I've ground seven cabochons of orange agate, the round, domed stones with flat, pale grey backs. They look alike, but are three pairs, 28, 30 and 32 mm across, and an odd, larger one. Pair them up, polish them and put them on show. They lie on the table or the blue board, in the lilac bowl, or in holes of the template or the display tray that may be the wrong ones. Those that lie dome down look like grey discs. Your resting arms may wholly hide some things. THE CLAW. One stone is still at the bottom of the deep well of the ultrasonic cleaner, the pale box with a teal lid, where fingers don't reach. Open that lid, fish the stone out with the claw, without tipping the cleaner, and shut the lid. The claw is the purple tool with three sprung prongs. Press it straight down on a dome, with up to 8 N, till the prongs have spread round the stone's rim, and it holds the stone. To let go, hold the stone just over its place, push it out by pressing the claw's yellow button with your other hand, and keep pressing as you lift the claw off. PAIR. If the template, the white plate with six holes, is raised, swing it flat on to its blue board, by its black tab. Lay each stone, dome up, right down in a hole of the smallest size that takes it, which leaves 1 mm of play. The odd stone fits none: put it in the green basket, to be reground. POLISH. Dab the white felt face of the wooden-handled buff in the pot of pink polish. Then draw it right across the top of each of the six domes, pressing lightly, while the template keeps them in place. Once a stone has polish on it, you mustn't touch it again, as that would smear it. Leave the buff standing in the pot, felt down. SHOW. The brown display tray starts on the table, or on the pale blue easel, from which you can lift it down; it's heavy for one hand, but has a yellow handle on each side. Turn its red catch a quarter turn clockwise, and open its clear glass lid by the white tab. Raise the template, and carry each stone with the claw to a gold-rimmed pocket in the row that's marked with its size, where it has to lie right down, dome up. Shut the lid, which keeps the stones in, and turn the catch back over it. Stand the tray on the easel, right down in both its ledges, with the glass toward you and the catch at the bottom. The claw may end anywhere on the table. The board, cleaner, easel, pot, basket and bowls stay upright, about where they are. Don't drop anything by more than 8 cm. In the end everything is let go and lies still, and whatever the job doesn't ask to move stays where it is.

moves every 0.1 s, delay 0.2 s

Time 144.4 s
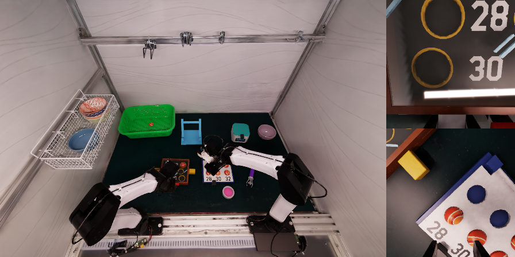C549 R521698346479596518568501573038 L463713328500597525600500497022

L495463503496502503500
L496461507497502503500
L497461512498502503500
L498461516500503502500
L499463521500503502500
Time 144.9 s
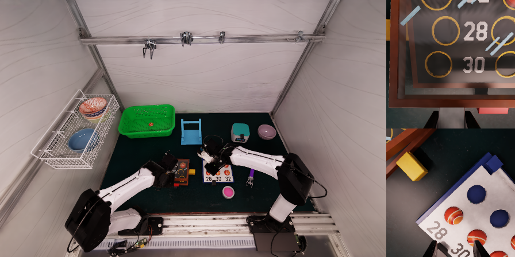C549 R521698346479596518568501573038 L463702330500597523600500497022

L500466525500503502500
L500468529500502502500
L501469533
L501471537502502501500
L502473540503502501500
